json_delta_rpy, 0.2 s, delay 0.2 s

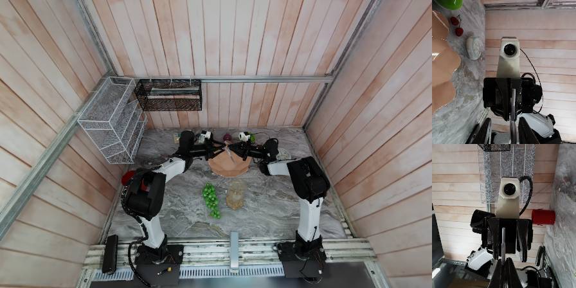R 413 -16 222, 16 98 13, -3 14 -99, 4. L 413 21 219, 24 -96 -14, 4 -13 99, 30. Camera -116 62 891, 63 -1 -77, -2 -100 0

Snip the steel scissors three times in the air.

{"right": {"position": {"x": 0.2, "y": 0.2, "z": -0.3}, "rotation": {"roll": 0.0, "pitch": -0.1, "yaw": -0.2}, "grip": 0.00}, "left": {"position": {"x": 1.1, "y": 0.9, "z": 0.3}, "rotation": {"roll": 0.0, "pitch": 0.1, "yaw": 0.2}, "grip": 0.32}}
